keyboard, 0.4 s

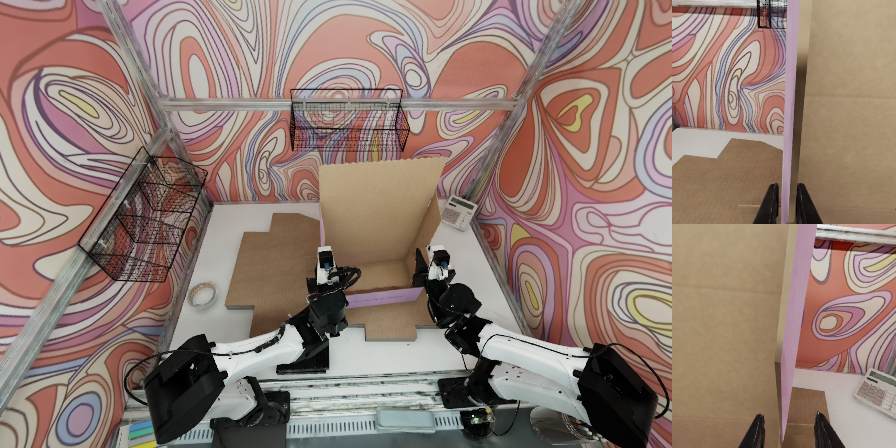R 255 638 435, -10 -6 99, 99 -8 10, 32. L -24 613 404, -15 -1 99, 99 -2 15, 11. Camera 887, 1 77 64, 100 -1 0

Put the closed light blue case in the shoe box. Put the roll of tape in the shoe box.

R> f26 s58 k13 q10 l13 z14 L> a7 f50 s36 k9 q3 l4 z22
